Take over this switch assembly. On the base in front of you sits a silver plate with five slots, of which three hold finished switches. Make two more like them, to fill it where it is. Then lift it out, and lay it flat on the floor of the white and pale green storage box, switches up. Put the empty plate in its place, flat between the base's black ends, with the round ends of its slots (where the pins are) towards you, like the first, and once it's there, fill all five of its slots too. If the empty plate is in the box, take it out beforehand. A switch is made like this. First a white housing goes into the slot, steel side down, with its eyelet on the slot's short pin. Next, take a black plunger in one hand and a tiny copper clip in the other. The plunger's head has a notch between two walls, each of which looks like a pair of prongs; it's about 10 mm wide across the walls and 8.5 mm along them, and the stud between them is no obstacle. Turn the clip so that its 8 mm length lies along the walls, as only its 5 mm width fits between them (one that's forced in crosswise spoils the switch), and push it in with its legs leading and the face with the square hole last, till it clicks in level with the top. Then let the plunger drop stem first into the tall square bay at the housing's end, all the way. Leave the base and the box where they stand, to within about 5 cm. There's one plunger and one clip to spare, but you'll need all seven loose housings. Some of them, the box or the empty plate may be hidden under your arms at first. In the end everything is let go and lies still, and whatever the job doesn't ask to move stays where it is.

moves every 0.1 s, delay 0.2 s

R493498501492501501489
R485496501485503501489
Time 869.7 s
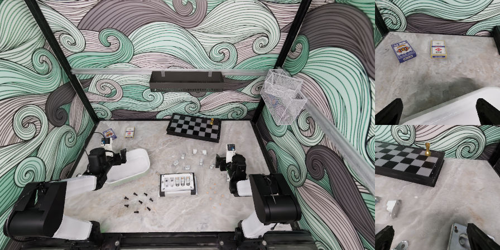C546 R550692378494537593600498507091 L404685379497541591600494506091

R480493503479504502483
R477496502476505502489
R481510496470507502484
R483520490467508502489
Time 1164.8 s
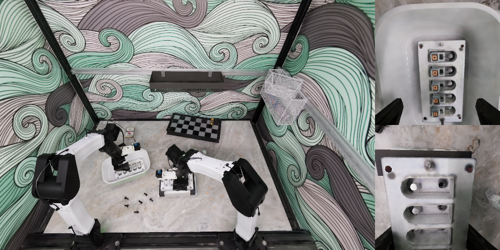C546 R486701339476597509497491600080 L421695364525596511538501408091

R501498499
R501499501
R502499502
R502499502
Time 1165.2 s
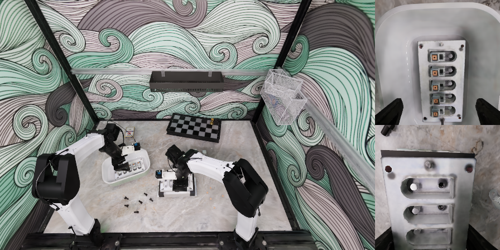C546 R485700338475597507497492600080 L421695364525596511538501408091

R502499502
R501499502
R501500502
R502500502
R502500503
R501500502
R501501502
R501502502
R501503501
R501504501
R501505501
R501507500
R501507500
R502507500
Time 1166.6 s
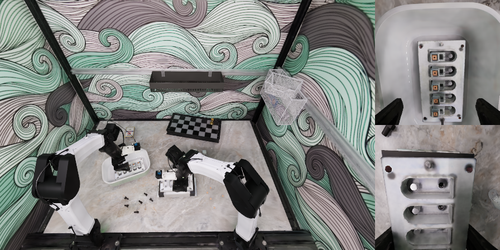C546 R485700337475596508497491600080 L421695364525596511538501408091

R501507500
R502507499
R502507500
R502507499
R502507499
R502507500
R502506500
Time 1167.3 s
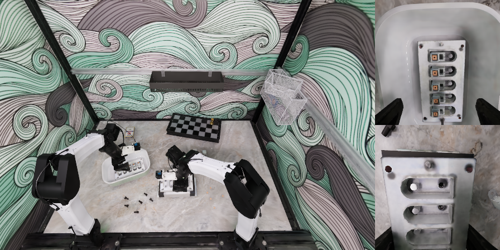C546 R485701337475596508497491600080 L421695364525596511538501408091

R502505500
R502505499
R502505499
R502505499
R502505500
R501504500
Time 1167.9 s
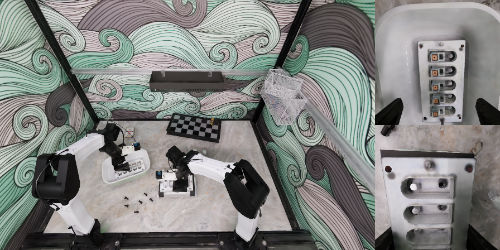C546 R485701337475596509497490599080 L421695364525596511538501408091

R501503500
R501503500
R501503500
R501503500
R501503500
R501503500
R501503500
R501502500
R501502500
R500502500
R501502500
R501502500
R501502499
R501502499498499499490
R501502499497499499490
R501502499
R501501499
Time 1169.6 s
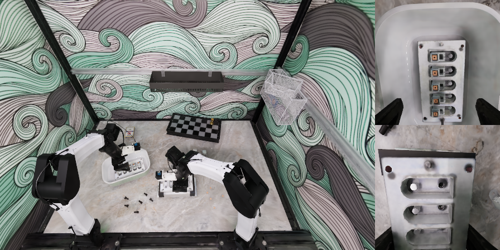C546 R485702338476597508497491600080 L421695364525596511538501408091

hold
hold
hold
hold
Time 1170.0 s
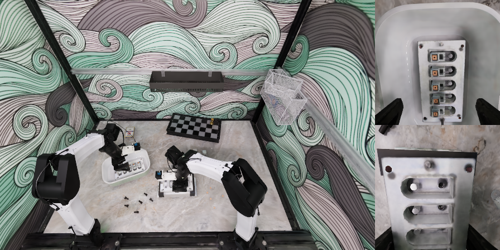C546 R485702338476597507497492600080 L421695364525596511538501408091

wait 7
R501501499
R501502499
R501502500498499501490
R500502501497499501490
R500503500496499501490
R501503500495499501490
R501503500496499500490
R500502501
R500502501499499500514
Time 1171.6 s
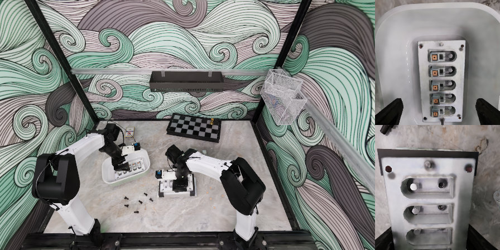C546 R485702338477597503497496600080 L421695364525596511538501408091

R500502501500500500511
R500501501500500501509
R502496506
R504493506502502501500
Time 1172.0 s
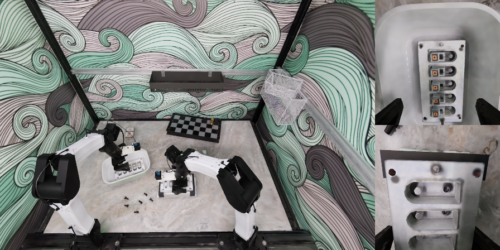C546 R484704336477597499494499600089 L421695364525596511538501408091

R503493506502502501500
R503493505502502501500
R502493504
R502494504
R502494504
R501496504
R501498502
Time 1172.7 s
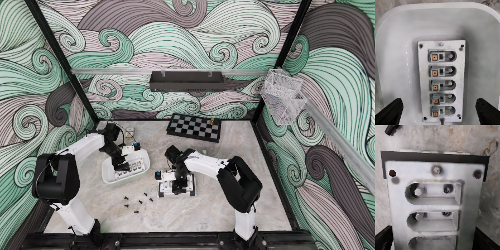C546 R484703337476597500494498600089 L421695364525596511538501408091

hold
hold
R503494499500500498500 L512493499498498504486
R505487496499500497500 L524487498496496507486
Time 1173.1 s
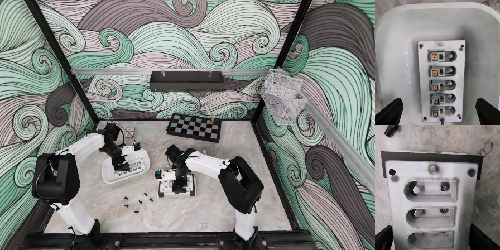C546 R484703337475597501495498600089 L421695364525596511538501408091

R505483496498500497500 L536484501495495508479
R503480498 L542486503496493507486
R503480497 L540492502495491507493
R503485497 L525497499495492505500
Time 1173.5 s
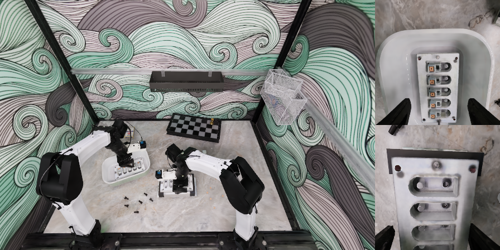C546 R486700336477597500495499600089 L431691365520598510538502408064

R503483495 L526498502496492505486
R502480495 L529498504497492504486
R501475495 L538497508498492504492
R499478497 L533498505499494503500
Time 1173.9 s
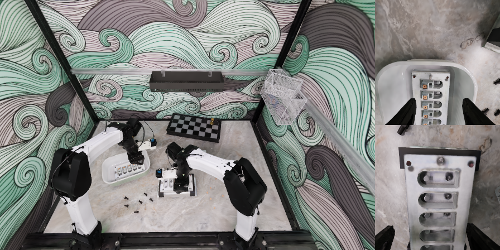C546 R487696335479598498495501600089 L441690367515599507544500410051

R500477492501499501500 L533500504499493504486
R502477486502500502500 L533502505498492504486
R503474482502500503500 L539502508498492504493
R502479483 L533503504498494504500
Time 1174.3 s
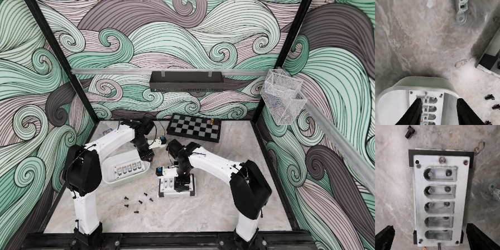C546 R488689334477597500495499600089 L453690369513599507547500412037

R503494482 L531505502498494504490
R504507481 L532507502498493505490
R506513479498499498500 L538509505498493505495
R502508485 L531509502498494505500
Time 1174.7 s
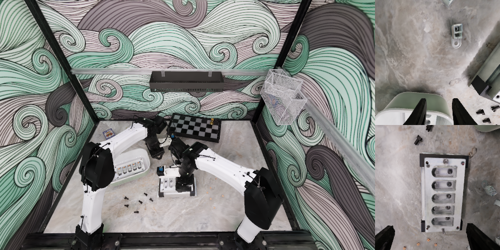C546 R490684329475597502495497600089 L465691372510599506551500414027

R498502492 L528513500497494505500
R494499499 L524515499497494506500
R494501500 L525516501498494506500
R495501499 L522517498498495506500
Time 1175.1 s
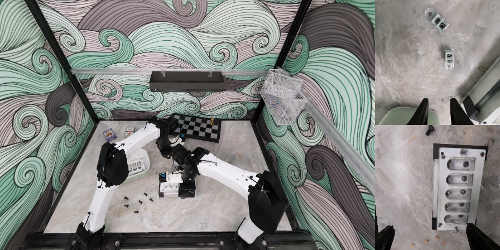C546 R492685325476597500495498600089 L476695375508600505555500416027

R495501499 L514512496497496505500
R497501499 L507511497498496505500
R498502500 L503511497498496504500
R500502501 L503513497499497504500
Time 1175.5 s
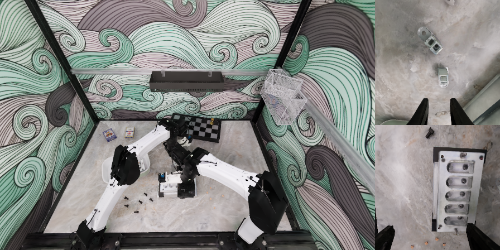C546 R491685325475597501494498600089 L483699375505600503558500418027

L504513497499498504500
R501502500 L506513498500499503500
R501502500 L506512499
L505511499500499503500
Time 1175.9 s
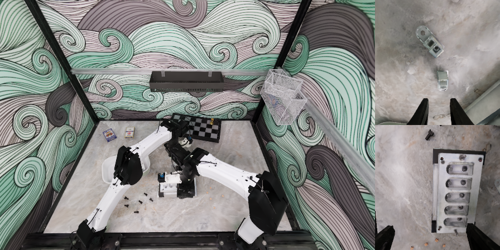C546 R491685325475597501494497600089 L484702375503600502559500419027

L505511500
L504510499
L502507497
L502504498
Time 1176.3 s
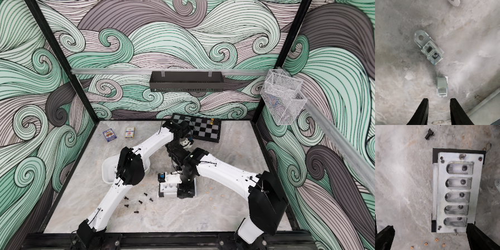C546 R491685325475597501495497600089 L485705375502600502560500420027

L501504498
L501504498
L501504498
L501504498
L501503498
hold
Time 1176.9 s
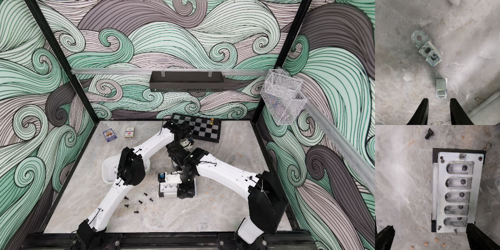C546 R491686325475597501494497600089 L485706375501600502560501420027

hold
L500498501
hold
hold
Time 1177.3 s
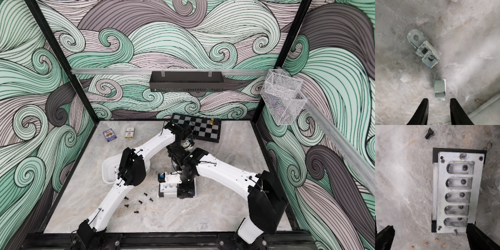C546 R491686325475597501494497600089 L485706375500600502560501420027

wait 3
L500504500
L500507500
L500509500500499500500
L501511500
L502510501
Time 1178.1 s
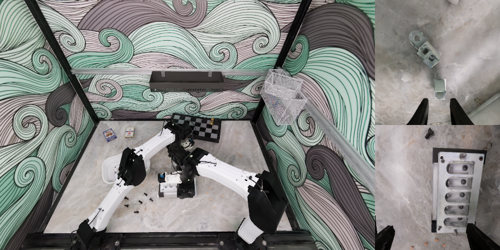C546 R491686325475597501494497600089 L485707374499600501560501420027

L503507502
L503504502
L503500502
L503498502
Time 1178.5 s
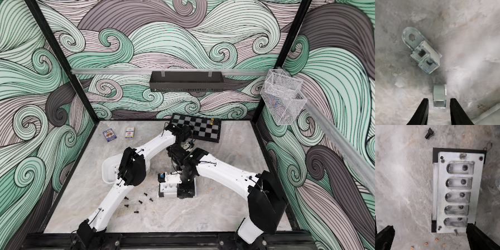C546 R491686325475597501494497600089 L485710374499600500561501420027

L503498502
L502498501
L502497501
L501497500
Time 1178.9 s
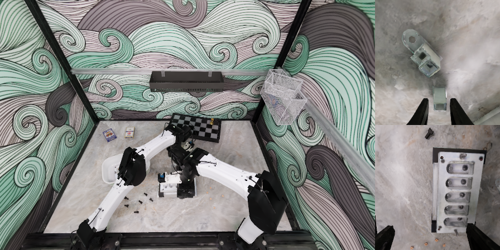C546 R491686325475597501494497600089 L485710375500600501561501421027

L501496501
L501496500
L501495501
L501495500
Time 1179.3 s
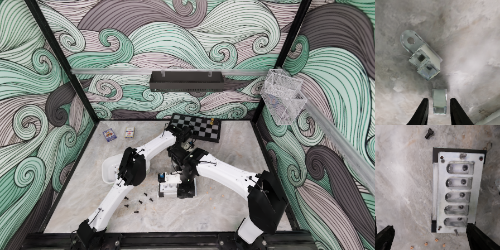C546 R491686325475597501494497600089 L485711375500600501561501421027

L501494500
L500495501
L500493501
L500491501
L500491500
L500492500
L500492501
L500493501
L500493500
L500493501
L500494501
L500495501
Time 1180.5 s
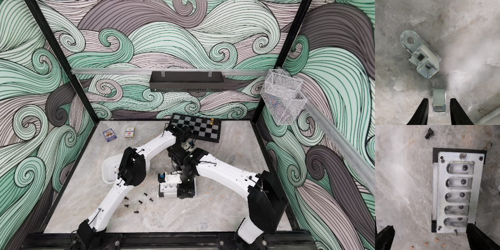C546 R491686325475597501494497600089 L485710375500600501561501420027

L500497500
hold
hold
hold
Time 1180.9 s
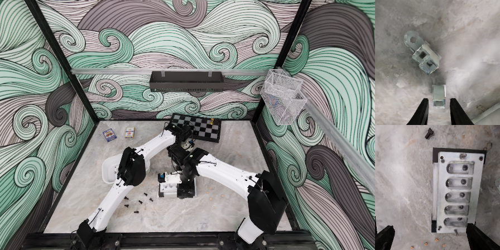C546 R491686325475597501494497600089 L485709375500600502561501420027

hold
L500503500
L500504500
L500504500
L500504500
L499504500
L499504500
L499504500
L500504500
L500503500
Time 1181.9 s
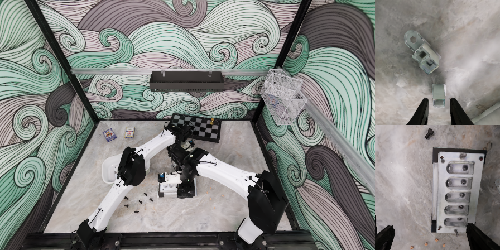C546 R491686325475597501494497600089 L485709375500600502561501420027

hold
hold
hold
hold
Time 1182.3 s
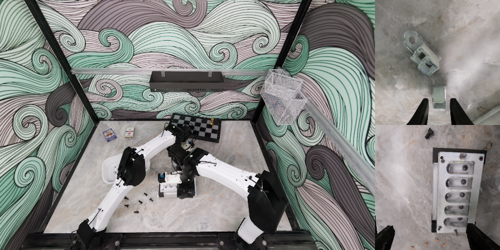C546 R491686325475597501494497600090 L485710375500600502561501420027

R508489493497500497500 L500499500500499500473
R517479486495500495500 L499500500500499500473
R519473484494500495500 L500500500500499500487
R519463485497500497500 L500500500500500500487
